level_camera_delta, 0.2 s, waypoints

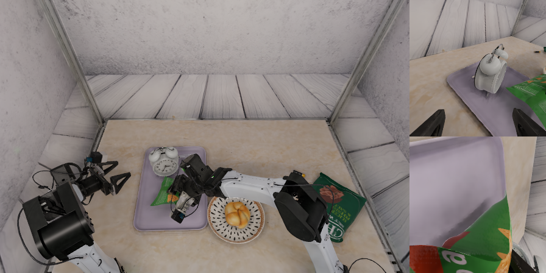R -102 806 433, -64 75 17, -72 -66 21, 57. L -303 747 500, 69 21 69, 72 -14 -68, 80. Camera 879, 0 75 66, 100 0 0

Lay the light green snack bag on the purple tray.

R499501499500499500499 L500500500500500500501
